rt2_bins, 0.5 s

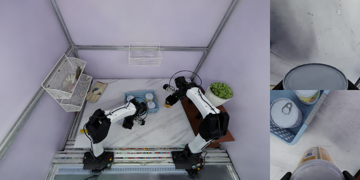R 362 -217 172, 25 22 -94, 66 -75 -1, 66. L 219 119 94, 5 33 -94, -98 18 1, 74. Camera -122 68 892, 63 -2 -77, -1 -100 1

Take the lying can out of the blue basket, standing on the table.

0 128 128 128 128 128 128 100 122 132 120 134 130 124 78
